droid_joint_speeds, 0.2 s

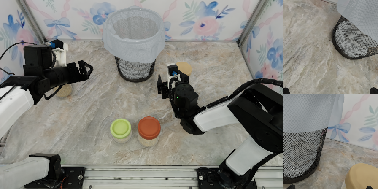R joints 40 95 26 62 31 -6, 366 -115 144, 98 15 -10, 16 -97 17, 78. L joints -4 64 48 -20 16 -17, 343 233 193, 74 -34 -58, -11 -91 39, 94. Camera -121 -1 714, 56 0 -83, 1 -100 0

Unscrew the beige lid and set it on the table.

[0.11, 0.31, -0.38, 0.75, 0.67, 0.60, 0.00, 0.00, 0.00, 0.00, 0.00, 0.00, 0.00, 0.00]
